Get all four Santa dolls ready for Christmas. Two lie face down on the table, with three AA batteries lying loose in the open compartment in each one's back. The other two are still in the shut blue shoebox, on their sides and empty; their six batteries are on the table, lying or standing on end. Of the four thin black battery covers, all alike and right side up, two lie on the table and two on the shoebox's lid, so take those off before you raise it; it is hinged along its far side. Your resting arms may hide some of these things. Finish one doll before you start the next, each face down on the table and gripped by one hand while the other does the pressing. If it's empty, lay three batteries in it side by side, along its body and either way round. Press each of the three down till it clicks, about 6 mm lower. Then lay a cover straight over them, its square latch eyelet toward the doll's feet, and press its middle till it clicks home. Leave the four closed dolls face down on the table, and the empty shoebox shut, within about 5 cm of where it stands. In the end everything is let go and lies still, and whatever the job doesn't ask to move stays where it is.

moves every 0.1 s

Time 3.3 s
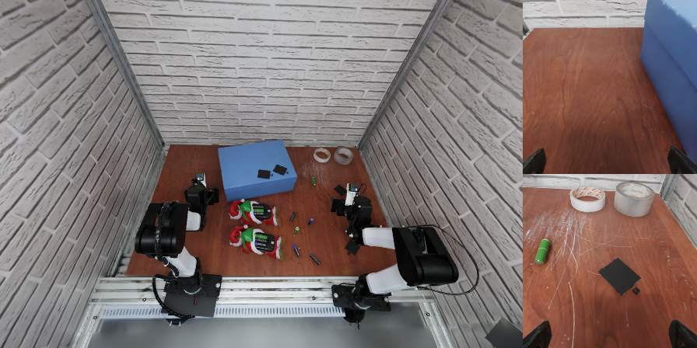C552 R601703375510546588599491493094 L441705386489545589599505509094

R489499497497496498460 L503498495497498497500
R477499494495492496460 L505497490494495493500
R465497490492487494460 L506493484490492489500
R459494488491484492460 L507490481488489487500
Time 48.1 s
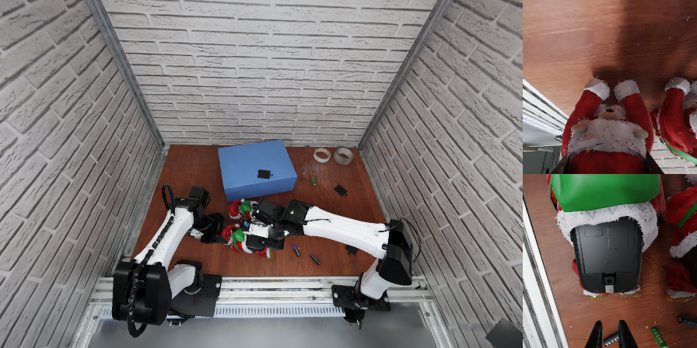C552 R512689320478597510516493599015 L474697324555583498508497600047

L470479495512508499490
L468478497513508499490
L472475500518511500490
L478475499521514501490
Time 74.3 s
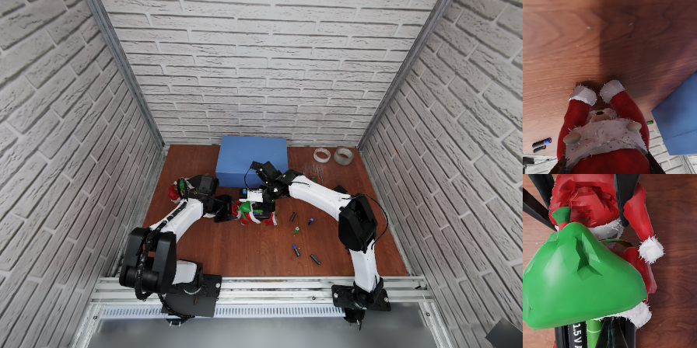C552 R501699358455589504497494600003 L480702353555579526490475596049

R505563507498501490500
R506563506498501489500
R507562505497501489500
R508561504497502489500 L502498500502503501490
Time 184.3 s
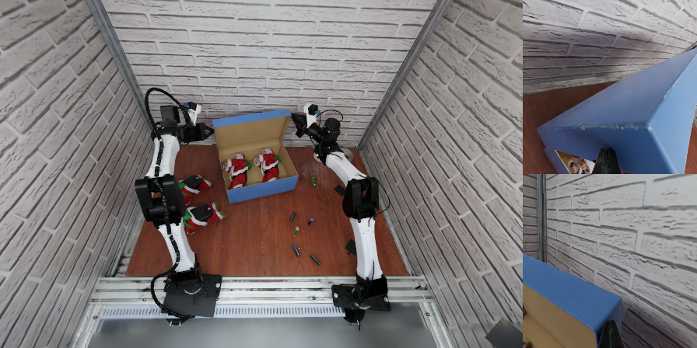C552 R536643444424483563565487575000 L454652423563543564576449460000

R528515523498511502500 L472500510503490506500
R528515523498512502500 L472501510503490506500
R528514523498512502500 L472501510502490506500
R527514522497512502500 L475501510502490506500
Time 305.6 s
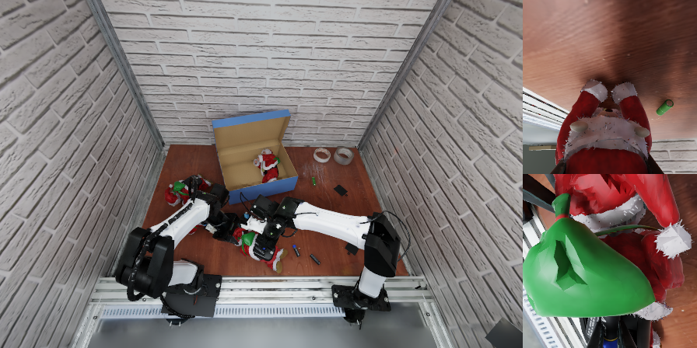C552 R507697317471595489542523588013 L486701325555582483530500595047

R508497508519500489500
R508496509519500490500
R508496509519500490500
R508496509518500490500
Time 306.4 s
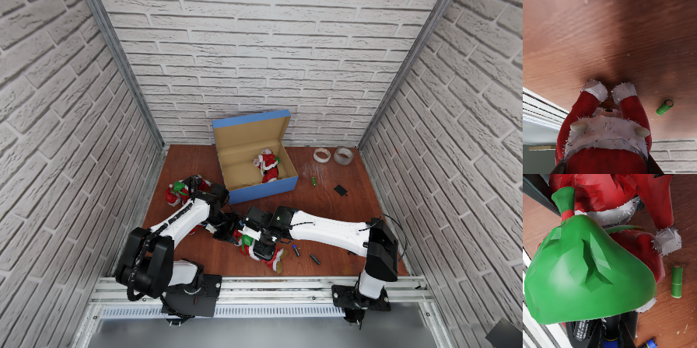C552 R507697318483598510539497592013 L486701325555582483530500595047

R506499505505502497500
R505501505505502497500
R505502506504502497500
R506504506504503497500
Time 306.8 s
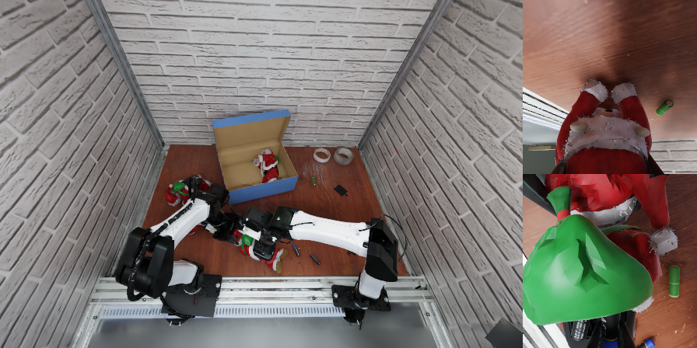C552 R508697318483598511539496592013 L486701325555582483530500595047

R507504506504503497500
R507504506504502497500
R506504505504502497500
R506504505504502497500
R507504505504502497500
R507504505503502497500
R507504504503502497500
R505503502502502498500
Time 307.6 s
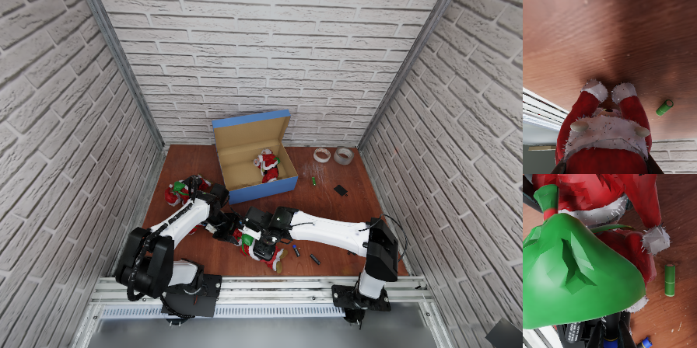C552 R508697319484598513540494592013 L486701325554582483530500595047

R504503501
R504503501
R504503501
R504502500
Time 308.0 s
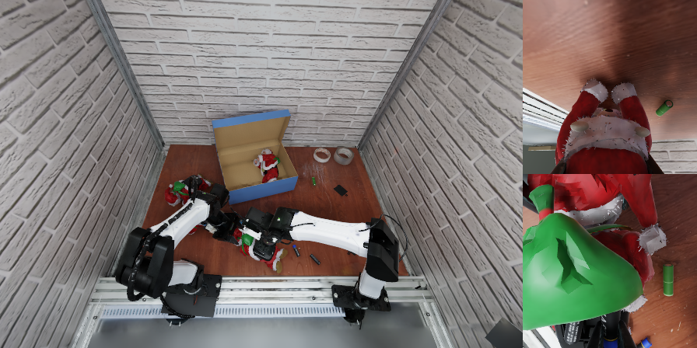C552 R508697320484598515541493591013 L486701325554582483530500595047

R504502500
R503502500
R502502500
R502502499
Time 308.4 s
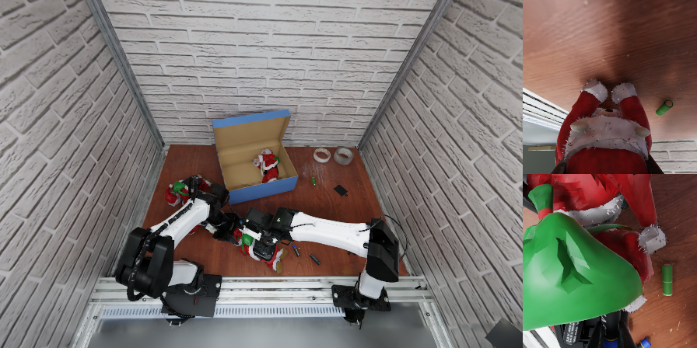C552 R508697320484598516541492591013 L486701325554582483530500595047

R502502499
R501502499
R501502499
R501502499
R501501499
R501501499
R501501499
hold
R501502497
R502503494499499499500
R502503495
R502503496
R502503496
R502503496
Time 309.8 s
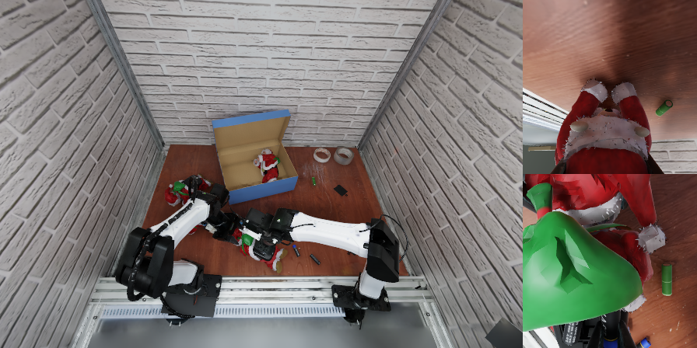C552 R508697320484597516541492591013 L486701325554582483530500595047

R502503496499499499514
R502503496499499499508
R500500497
R492495499500499503500
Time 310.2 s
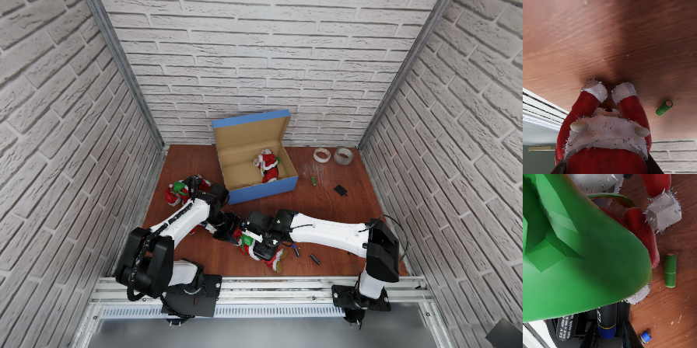C552 R511700319489598515541491591021 L486701325554582483530500595047

R490494500500499504500
R490494501500499504500
R491495501500499504500
R492495501500500503500
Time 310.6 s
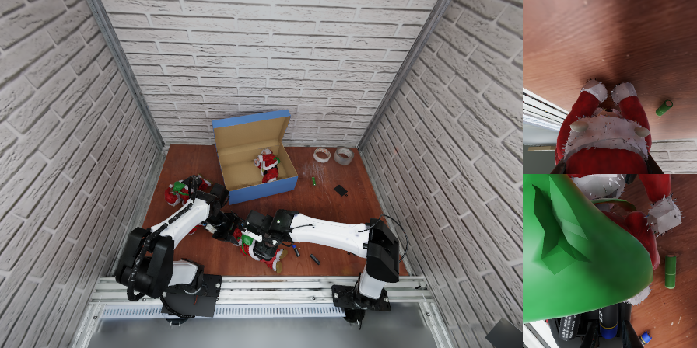C552 R511699319488598515540491591021 L486701325554582483530500595047

R494496501
R497491499
R501488498
R503489497497501501500
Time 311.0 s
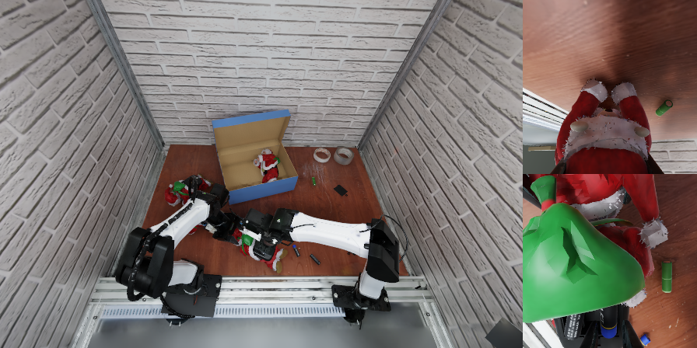C552 R509697319485598516540491591021 L486701325554582483530500595047

R504491497494503502500
R505493496490505503500
R503494495486506504500
R502494496484508505500
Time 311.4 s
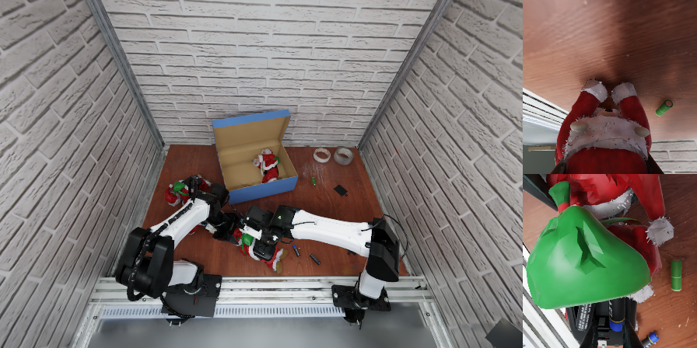C552 R508695318483598508543501590021 L486701325554582483530500595047

R501496495483508505500
R501499493482508504500
R501501491482507504500
R500502492481507504500
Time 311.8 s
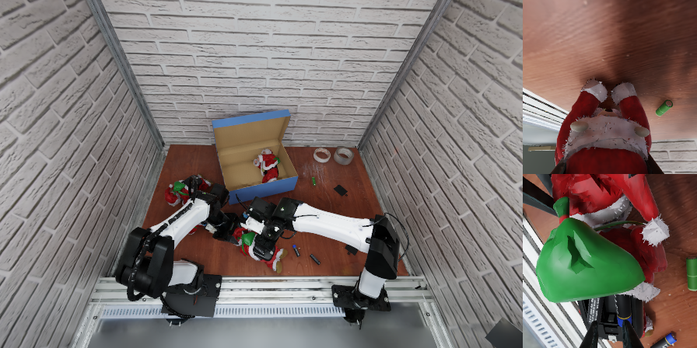C552 R508694317477597495549516586021 L486701325554582483530499595047

R500502491481507504500
R500502492481507503500
R500501492482506503500
R500502493486505502500
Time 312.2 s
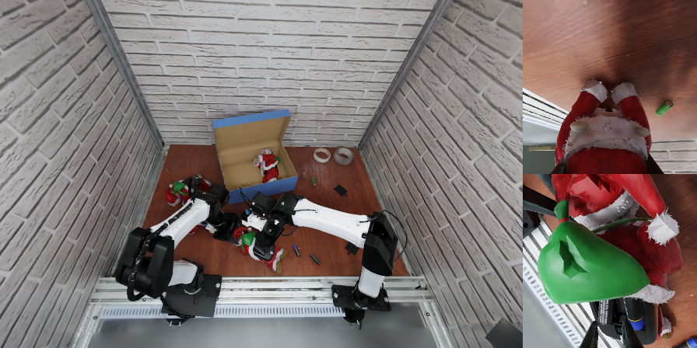C552 R507694316472594482553531579021 L486701325554582483530499595047

R501503493489504502500
R500505493492503501500
R501508493494502500500
R502511494495501498500
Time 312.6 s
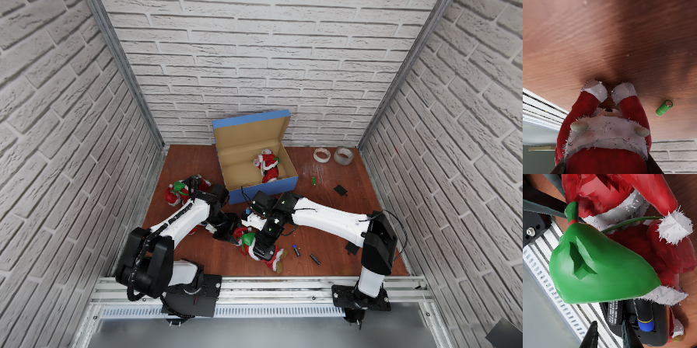C552 R506693315469592477553536576021 L486701325554582483530499595047

R503511495496501498500
R505511496496501498500
R505509497496501498500
R506509497496501498500
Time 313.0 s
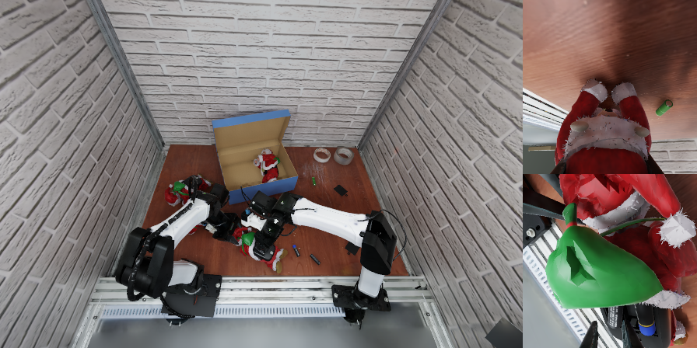C552 R505694314469592477554537576021 L486701325554582483530499595047

R505508496497501498500
R506509496497501498500
R505507497497500498500
R503504499
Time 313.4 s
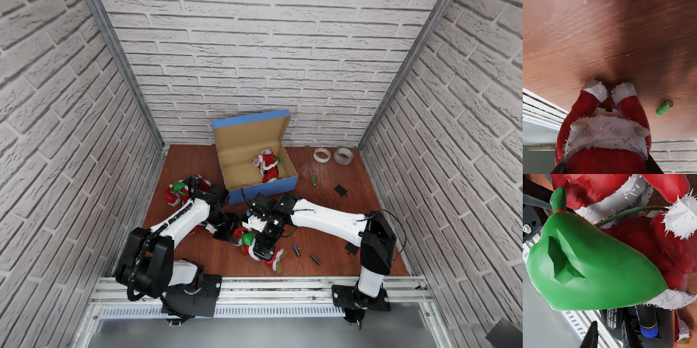C552 R506696313471592475554538575021 L486701325554582483530499595047

hold
hold
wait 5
R501501503
R502502506501501500500
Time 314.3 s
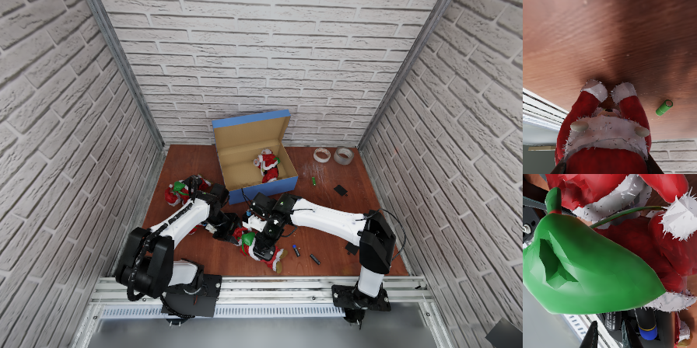C552 R507696314470592474555538574021 L486701325554582483530499595047

R500503504
R499504501501500500500
R498507498
R498509497
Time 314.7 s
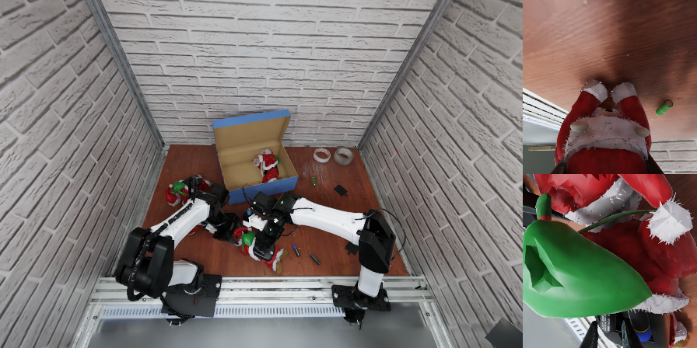C552 R507697315470592474555538574021 L486701325554582483530499595047

R498510497
R498509498
R498509498
R498510498
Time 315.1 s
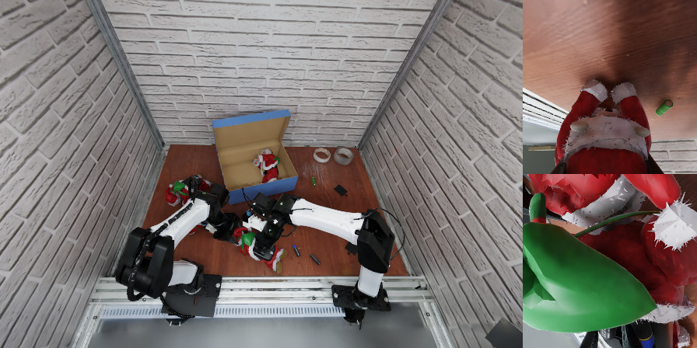C552 R506698314470592474555539574021 L486701325555582483530499595047

R499509498
R500508499
R501507500
R501506500
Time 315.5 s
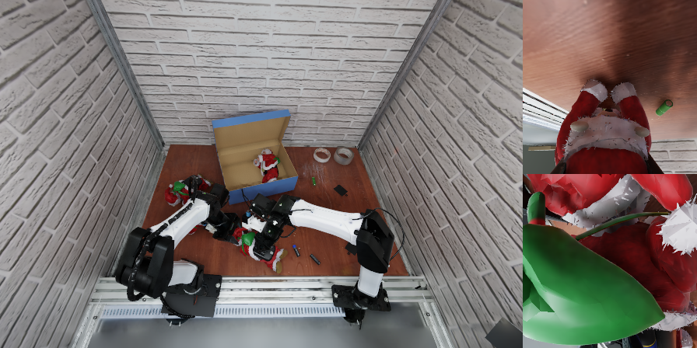C552 R506699314469591473554540574021 L486701325555582483530499595047

R501506500501500498494
R501506500501500498494
R501505500501500498490
R501503500501500499491
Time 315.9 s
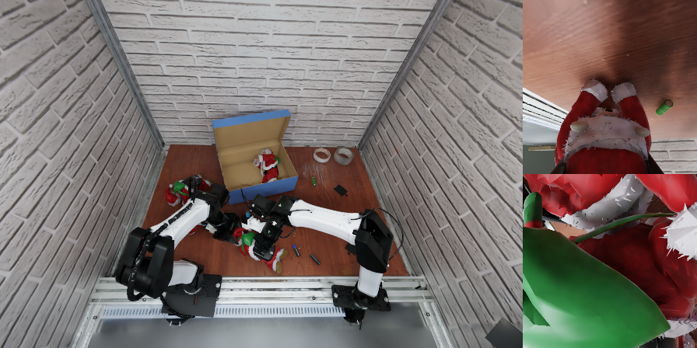C552 R505700314469591473554540574011 L486701325555582483530499595047

R502503500501500498493
R502502500501500499494
R502502500501500499495
R502502500501500499504
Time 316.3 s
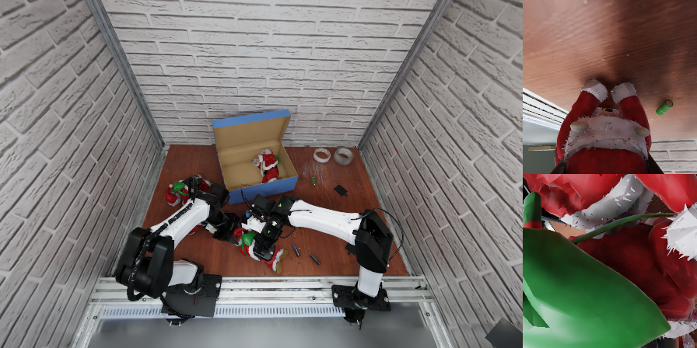C552 R505700314469591473554540574011 L486701325555582483530500595047

R502501500
R502500501502500500500
R503499501503500501500
R503498501503500502500
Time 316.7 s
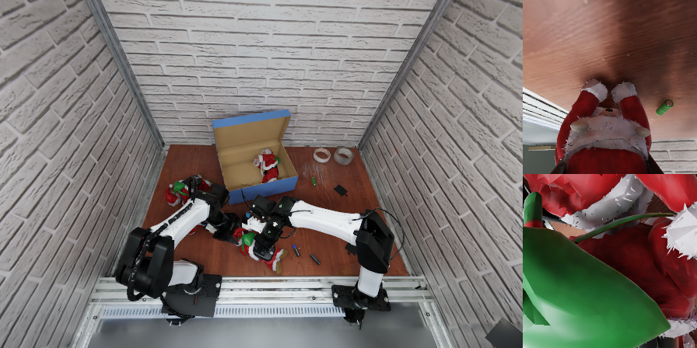C552 R505700313468591474554540574011 L486701325555582483530500595047

R502497501503500502500
R502496502503500502500
R502495502503500502500
R502495501503500503500
